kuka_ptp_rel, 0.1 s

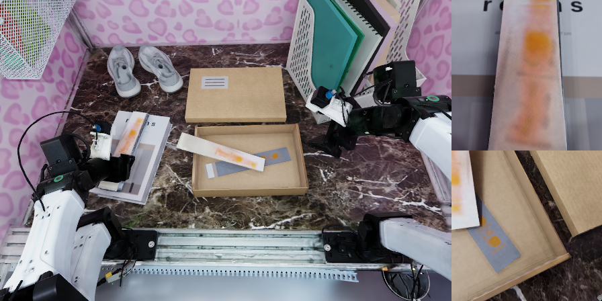R joints 4 62 45 -42 -35 -56, 249 -189 162, 37 60 -71, 91 -40 13, 89. L joints 22 39 14 -25 21 24, 219 325 69, 69 -11 -71, -16 -99 0, 67. Camera -119 1 713, 49 5 -87, 2 -100 -4

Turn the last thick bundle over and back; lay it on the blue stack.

R: GRIP(89.0)
L: PTP_REL {A1 0.24, A2 -3.46, A3 -1.26, A4 0.29, A5 0.30, A6 0.21}
L: GRIP(67.6)
